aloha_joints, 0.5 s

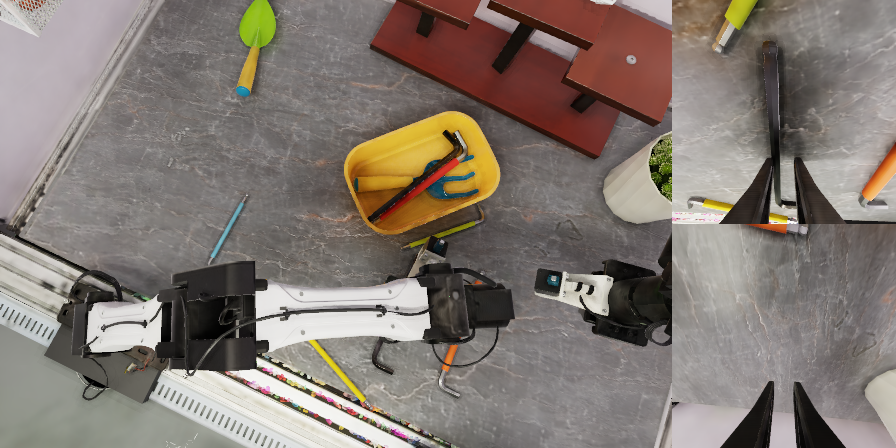R joints -7 105 80 -65 1 -107, 334 -347 86, -1 -1 -100, 99 15 -1, 21. L joints -63 137 115 -68 -1 -63, 213 -102 19, -2 3 -100, 0 -100 -3, 24. Camera 161 -3 752, 19 8 -98, 42 -91 1
[-1.102, 2.399, 2.000, -1.185, -0.014, -1.100, 0.26, -0.128, 1.837, 1.392, -1.131, 0.017, -1.861, 0.23]

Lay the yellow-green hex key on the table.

[-1.041, 2.098, 1.728, -1.221, -0.022, -0.834, 0.43, 0.056, 1.838, 1.364, -1.065, 0.000, -1.868, 0.23]
